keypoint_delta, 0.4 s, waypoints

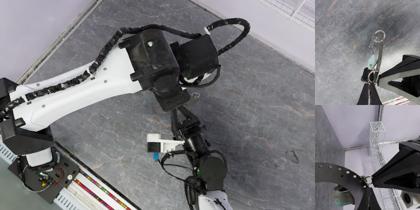R 48 591 166, -42 -14 90, 16 -98 -7, 2. L 32 565 189, 14 98 10, 44 3 -90, 1. Camera 769, 0 96 27, 100 0 0

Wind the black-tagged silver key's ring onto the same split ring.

R499505500497506499495514501 L502493497504499502508500494
